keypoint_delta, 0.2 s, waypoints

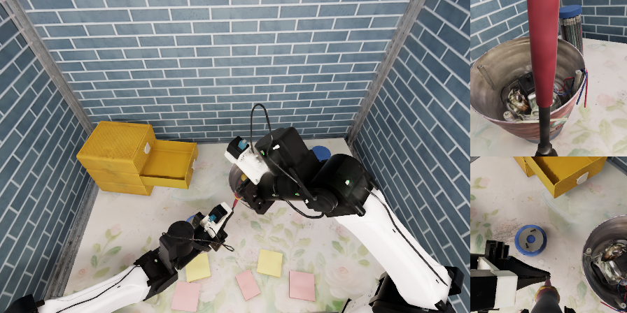R 17 478 311, -53 73 43, 64 1 77, 22. L -24 645 329, 67 20 72, 69 21 -69, 3. Camera 861, -1 76 65, 100 1 0

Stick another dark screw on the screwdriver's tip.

R500500500514500517486500483 L500501500509503491491497509
